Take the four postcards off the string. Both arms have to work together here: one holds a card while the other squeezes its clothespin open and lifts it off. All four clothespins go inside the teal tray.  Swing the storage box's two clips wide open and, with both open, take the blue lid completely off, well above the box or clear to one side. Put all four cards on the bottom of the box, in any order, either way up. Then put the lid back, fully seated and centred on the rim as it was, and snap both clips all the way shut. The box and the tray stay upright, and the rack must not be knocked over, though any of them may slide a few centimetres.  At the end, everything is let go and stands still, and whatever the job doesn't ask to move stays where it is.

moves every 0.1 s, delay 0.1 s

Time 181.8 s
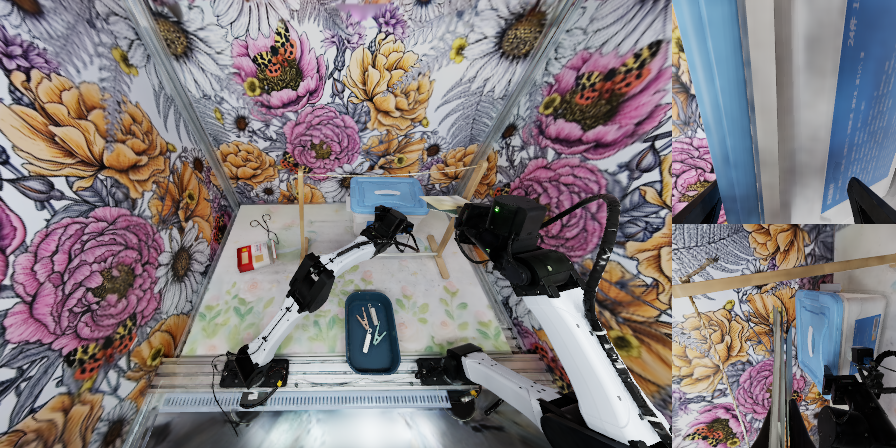C549 R588602350508534594492594466008 L548660398511536593499593464090

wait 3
L500500498
L500502497
L500504496
L500506495
L499508493
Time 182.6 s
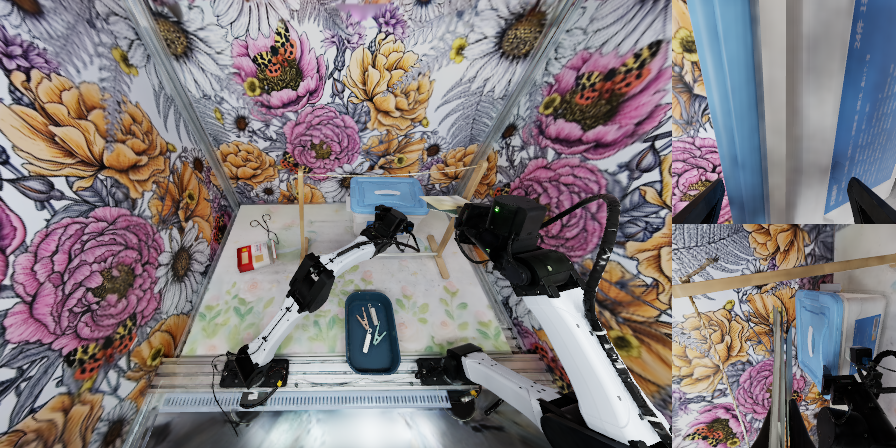C549 R588602350508534594492594466008 L549659398512535593500594465090

L499508492
L498506492
L498504492
L496506492
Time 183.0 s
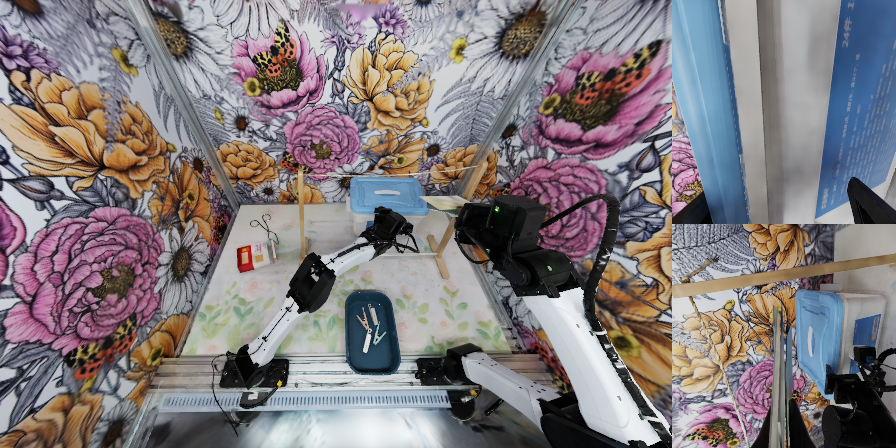C549 R588602350508534594492594466008 L549662398511534593501594465090

L496508491
L496509491497500502500
L496510490497500503500
L496512490496500504500
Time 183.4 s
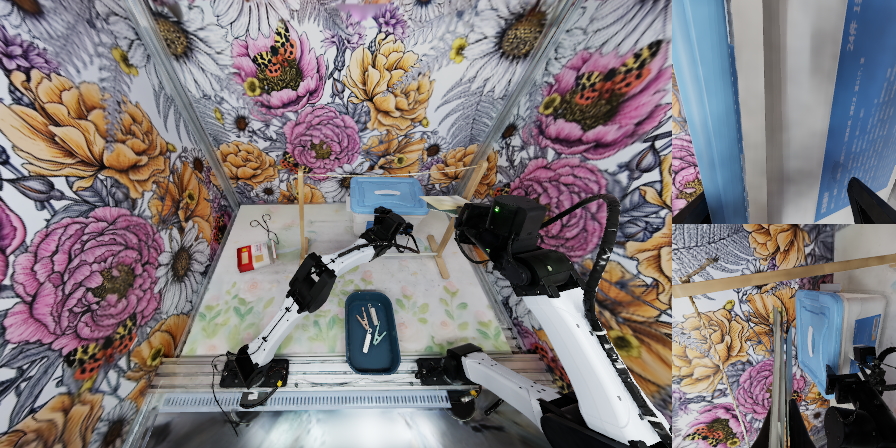C549 R588602350508534594492594466008 L549662398512532594503594467090

L495513489496500504500
L495513488495500504500
L495514487495500505500
L495514487495499505500
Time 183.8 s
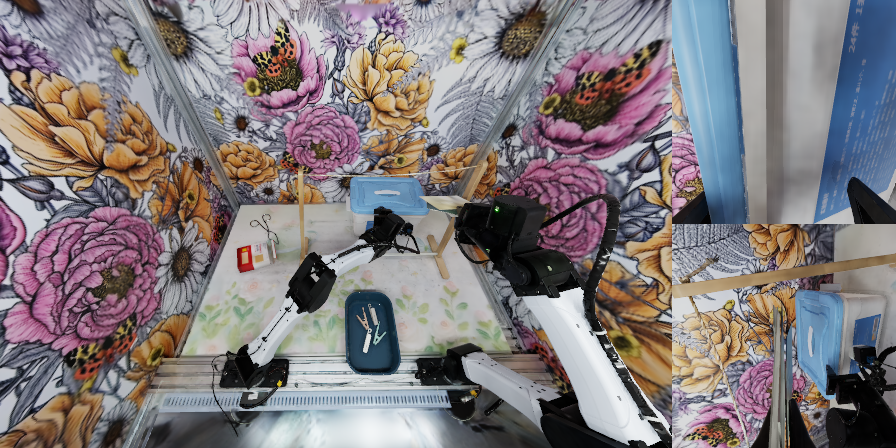C549 R588602350508534594492594466008 L549662398512531594504595468090

L495514487495499505500
L495515486494499505500
L495515486494500505500
L495515486494500505500
